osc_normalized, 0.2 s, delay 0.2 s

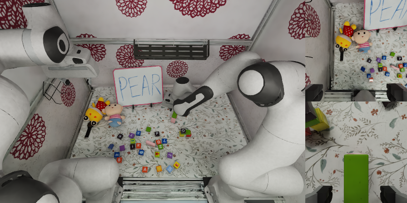R 454 -102 83, 0 0 -100, 36 93 0, 58. L 331 374 466, 0 0 -100, 1 -100 0, 78. Camera -125 62 888, 64 -1 -77, 0 -100 0

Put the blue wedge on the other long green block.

[-0.013, 0.008, 0.090, -0.002, 0.004, 0.010, -0.51, 0.000, 0.000, 0.000, 0.000, 0.000, 0.000, -1.00]
